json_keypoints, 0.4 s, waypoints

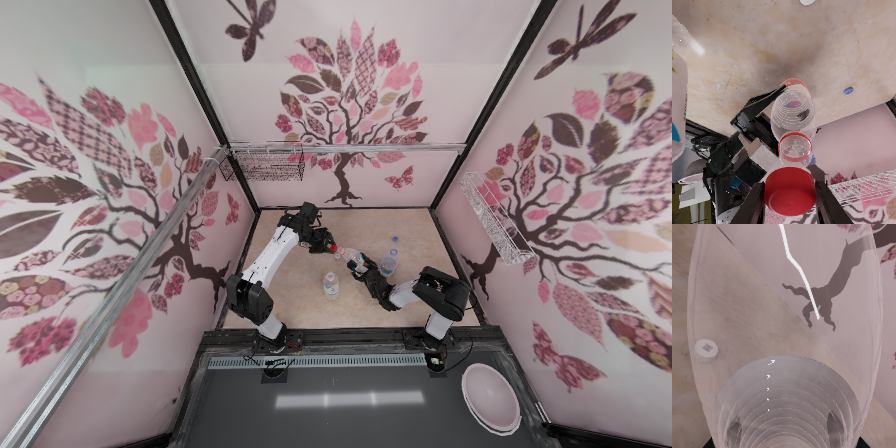R 313 -43 105, 93 31 -21, 37 -68 63, 59. L 295 81 238, 8 -62 -78, 94 -21 26, 31. Camera -126 63 894, 64 0 -77, -1 -100 -1
{"right": {"points": [201.5, -80.0, 130.1, 298.6, -16.3, 80.3, 327.4, -70.1, 130.1]}, "left": {"points": [286.3, 154.5, 331.8, 319.5, 75.1, 244.4, 271.5, 86.0, 231.1]}}

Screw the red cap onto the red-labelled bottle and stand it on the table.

{"right": {"points": [201.5, -80.0, 130.1, 300.6, -20.0, 83.9, 325.4, -66.4, 126.6]}, "left": {"points": [286.1, 153.3, 336.4, 315.8, 73.5, 249.5, 278.3, 82.1, 238.0]}}
